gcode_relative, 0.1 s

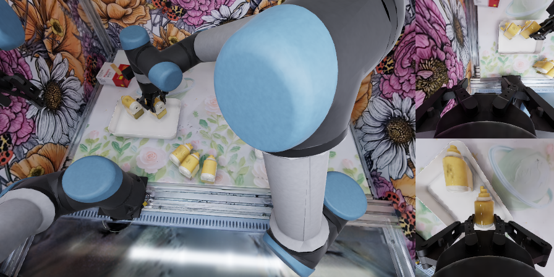R 340 235 78, 0 1 -100, 81 -59 0, 44. L 160 503 290, 0 0 -100, -1 -100 0, 85. Camera -120 10 689, 47 3 -88, 7 -100 0

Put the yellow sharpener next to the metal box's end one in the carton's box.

T1 G91 G1 X0.0 Y0.2 Z-0.8 A0.0 B0.0 C0.0 S4.2
T2 G91 G1 X0.0 Y0.0 Z0.0 A0.0 B0.0 C0.0 S85.0
